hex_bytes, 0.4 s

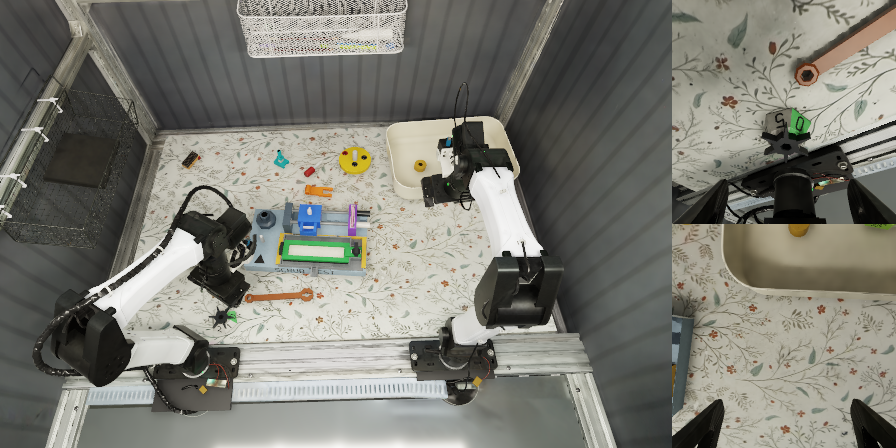R 243 774 526, -4 93 36, 99 -1 14, 90. L -287 850 308, -11 98 -14, 85 2 -53, 78. Camera 959, -2 86 50, 100 3 0

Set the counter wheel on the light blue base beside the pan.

80080080080080080006978E7DA8517E27D07F327C
